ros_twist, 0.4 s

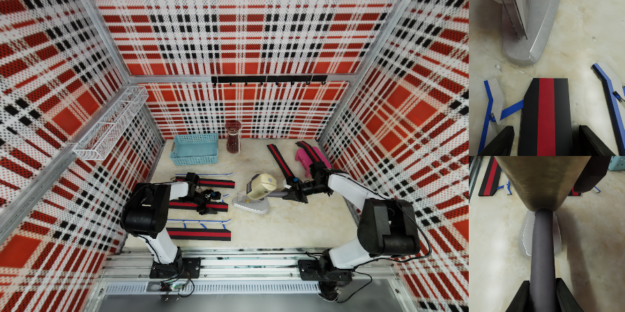R 283 -175 113, 4 78 -63, 100 -6 -1, 24. L 265 162 14, -3 -71 -71, -100 5 0, 64. Camera -43 58 798, 64 1 -77, 1 -100 0

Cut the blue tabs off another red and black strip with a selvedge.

right_twist: {linear: {x: 0.010, y: 0.003, z: -0.002}, angular: {x: 0.00, y: -0.04, z: 0.00}}
right_gripper: {position: 0.000}
left_twist: {linear: {x: 0.002, y: -0.003, z: 0.004}, angular: {x: -0.03, y: -0.02, z: 0.00}}
left_gripper: {position: 0.040}
